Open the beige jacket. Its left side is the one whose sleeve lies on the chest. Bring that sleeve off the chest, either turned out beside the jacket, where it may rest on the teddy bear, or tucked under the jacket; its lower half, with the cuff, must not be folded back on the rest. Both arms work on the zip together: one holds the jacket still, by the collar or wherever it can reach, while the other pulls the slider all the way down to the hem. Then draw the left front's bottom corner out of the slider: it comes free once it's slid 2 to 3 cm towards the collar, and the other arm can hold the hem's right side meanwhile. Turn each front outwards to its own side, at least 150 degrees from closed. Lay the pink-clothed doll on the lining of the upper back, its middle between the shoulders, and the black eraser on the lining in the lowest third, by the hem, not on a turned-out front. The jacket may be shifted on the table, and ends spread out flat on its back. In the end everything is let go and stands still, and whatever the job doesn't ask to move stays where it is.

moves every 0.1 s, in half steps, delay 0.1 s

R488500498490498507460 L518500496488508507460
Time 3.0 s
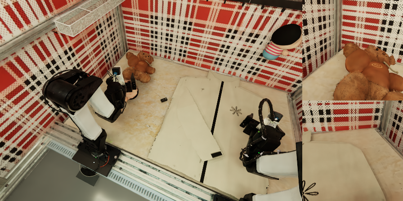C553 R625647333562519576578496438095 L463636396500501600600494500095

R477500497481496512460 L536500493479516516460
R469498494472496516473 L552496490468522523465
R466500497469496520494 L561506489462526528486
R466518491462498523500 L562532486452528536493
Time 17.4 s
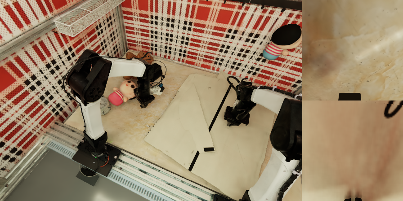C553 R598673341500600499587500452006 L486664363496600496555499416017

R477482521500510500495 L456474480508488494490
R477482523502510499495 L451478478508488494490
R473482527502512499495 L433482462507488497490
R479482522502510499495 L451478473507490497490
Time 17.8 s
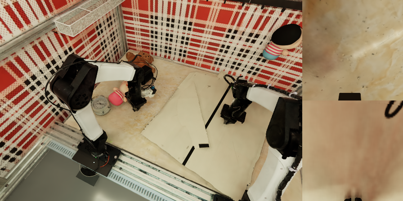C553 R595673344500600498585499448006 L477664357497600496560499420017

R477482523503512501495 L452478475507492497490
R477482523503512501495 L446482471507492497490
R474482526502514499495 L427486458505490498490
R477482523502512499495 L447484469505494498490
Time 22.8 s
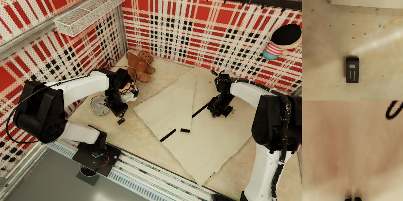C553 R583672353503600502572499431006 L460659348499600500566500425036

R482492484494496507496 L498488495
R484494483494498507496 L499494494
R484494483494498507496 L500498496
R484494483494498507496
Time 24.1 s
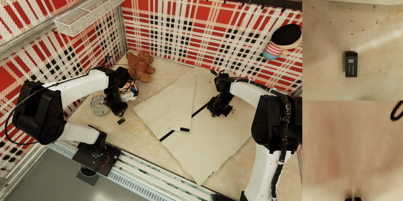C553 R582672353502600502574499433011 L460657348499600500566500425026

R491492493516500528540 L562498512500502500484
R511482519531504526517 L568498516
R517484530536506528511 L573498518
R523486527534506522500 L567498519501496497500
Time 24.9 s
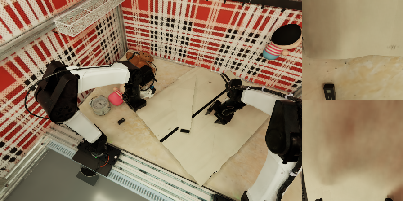C553 R578670349471595515571532437059 L482655351498600500563501422000

R523460533540506522500 L573502518
R521458532538506518500 L567502514
R516438537542506521500 L568502512
R510418539545506524500 L570502511498498501500
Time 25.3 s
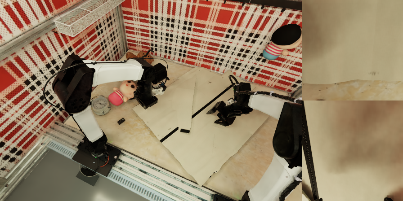C553 R578669349458587525563548439059 L495654355499600501563501422000

R509416542545506522500 L563502510
R494420561549508522500 L563512510
R477428578552508523500 L562518508495500504500
R481442572546510519500 L551520506495500504500
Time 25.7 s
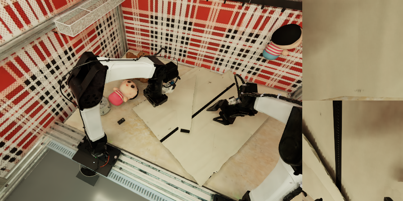C553 R574662350447578532556561444059 L506653357500600502562501422000

R472440580548510520500 L534538503
R465436590552512525500 L513554501
R473438584550512520500 L510552502
R472450586548512520500 L506566499
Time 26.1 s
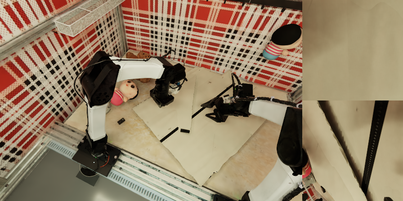C553 R566660355437566541546574451059 L512656358499600501562501421000

R477462587548514520500 L504572498
R488472577541514515500 L501562497
R501492563533512510500 L502556499
R513494555530512504500 L503546501
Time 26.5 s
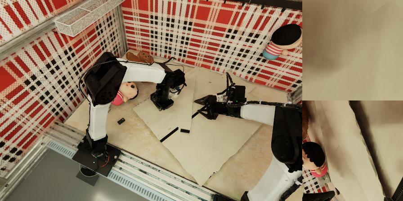C553 R558660361431555548537583458059 L512664357499600500562501422000

R520498550529512501500 L502544499
R520492541525512498500 L499540498
R521490539525510498500 L498540496
R523488538524510496500 L498540496
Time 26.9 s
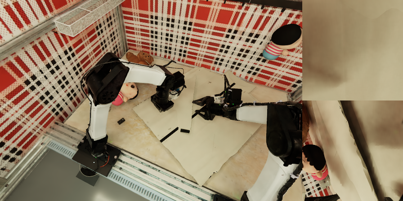C553 R557664363431553550535584459059 L512667358500600501562501422000

R525492537524510496500 L496542495
R525496533523510497500 L496542495
R525496533523510497500 L496542495
R526494534523510497500 L496542495
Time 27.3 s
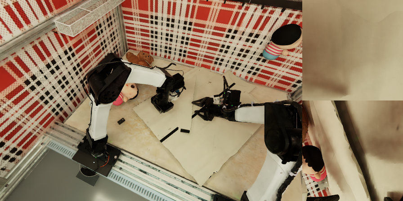C553 R557666363431552550535585460059 L513670358500600501562501422000

R526492534522510495500 L496538495
R527492532520512496500 L493532494
R528492529517512495500 L494528496
R527492527515512495500 L493524494
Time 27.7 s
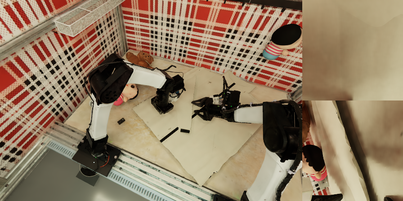C553 R557666364430550551534586463059 L513672358500600501562501422000

R527492527515512495500 L493524494
R529492527515512495500 L492524492
R526492526515512494500 L492524492
R521492523513510494500 L493520494
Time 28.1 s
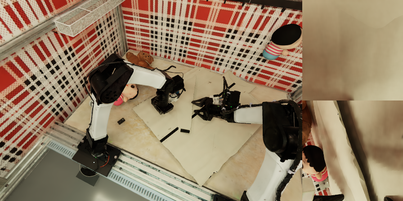C553 R557666365430549552534587464059 L513673358500600501562501422000

R520492522511508495500 L494514496
R516492517509506496500 L494512496
R509494511505504498500 L494510496
R502494505 L494510496
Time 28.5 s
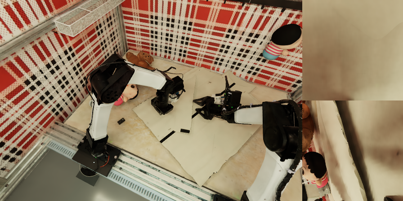C553 R560666367434549557535587466059 L513673358500600501562501422000

R496494502 L494510496
R496494500 L494510496
R495494498 L494510496
R495494498 L494510496
R495494498 L494510496
R495494498 L494510496
R495494498 L494510496
R495494498 L494508496
R497494499 L494510496
R497494499 L494510496
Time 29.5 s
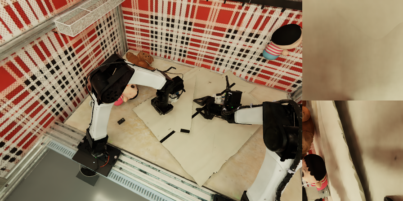C553 R560666368435549558535587466059 L513673358500600501562501422000

R498494501 L494510496
R498494501 L494508496
R500496500 L494510496
R500496500 L494510496
R500498500 L494508496
R500502500 L494510496
L494510496
L494510496
L494510496
L494510496
L494510496
L494508496
L494510496
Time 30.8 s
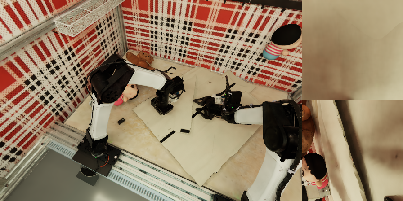C553 R560666367434548558535587466059 L513673358500600501562501422000

L494510496
R501504502 L494510496
R500508500 L494508496
R500508500 L494510496
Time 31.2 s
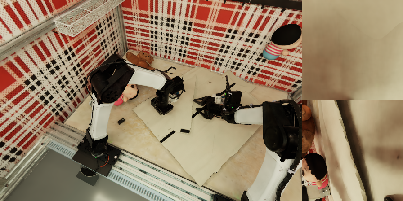C553 R560666368434548558535588467059 L513673358500600501562501422000

R500508500 L494510496
R500510500 L494510496
R499510498 L494510496
R499510498 L494508496
R499510498 L494508496
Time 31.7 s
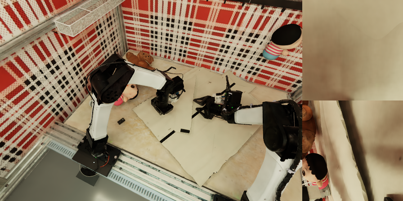C553 R560666368434548558535588467059 L513673358500600501562501422000

R502510499 L494510496
R502506499 L494510496
R501506497 L494510496
R499506498 L494510496
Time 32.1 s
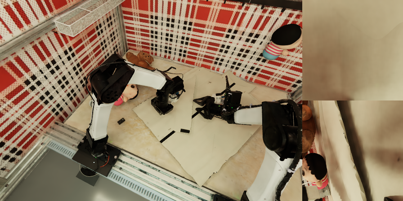C553 R560666368434548558535588467059 L513673358500600501562501422000

R499506498 L494508496
R501506497 L494510496
R502506499 L494508496
R502504499 L494508496
R499504498 L494510496
R501504497 L494510496
R501504497 L494510496
R502504499 L494508496
R499504498 L494510496
R499504498 L494508496
R501504497 L494508496
R502504499 L494508496
R502504499 L494510496
R499504498 L494508496
R501504497 L494510496
R490504511 L494510496
R480504524 L494508496
R473504538 L494510496
R466504541499500498500 L494510496
R468500538 L494508496
R471494534 L494510496
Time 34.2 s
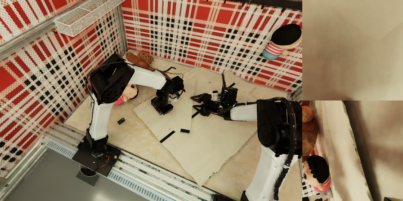C553 R556666373433547558534588468059 L513673358500600501562501422000

R480484528 L494510496
R483472525 L494508496
R479460533 L494510496
R476448545508498499500 L494510496
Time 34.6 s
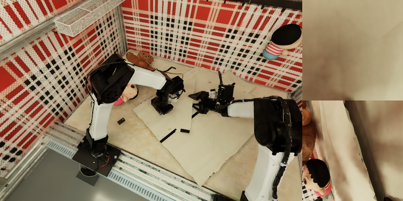C553 R554666375434550556534586462059 L513673358500600501562501422000

R473432558513498499500 L494510496
R471416569519496498500 L494510496
R471392578527496497500 L496510495
R472368586534496498500 L497510493
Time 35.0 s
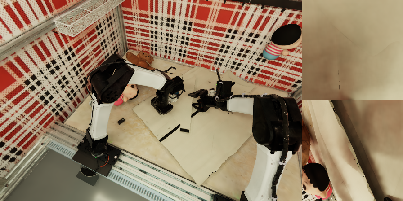C553 R553666378435558550534580451060 L512673359499600502562502422000

R475368578541496499500 L499510492
R475372572546494502500 L500510491
R480406544536494502500 L500510489
R489434524524496500500 L500510491
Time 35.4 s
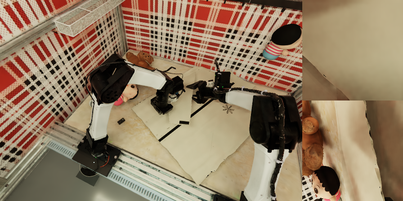C553 R551658385435554553535583458060 L512673359498600502562503422000

R493436523522496501500 L500508491
R493436523522496501500 L500510491
R494438520522496501500 L500510491
R494446516520496502500 L500508491
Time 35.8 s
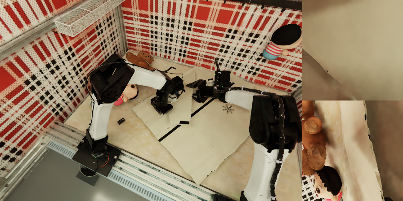C553 R551656386435553555535584459060 L512673359498600502562503422000

R495456509516496502500 L500508491
R496466506512498502500 L500510491
R495470504509498500500 L500510489
R496472506509498500500 L500508489
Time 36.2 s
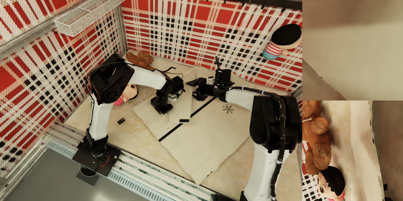C553 R551654387435551556535586462060 L512673359498600502562503422000

R498474505509498500500 L500508489
R500478504507498501500 L500510489494502501500
R501482506507498501500 L498510490494502501500
R500484504507500501500 L497510488494502501500
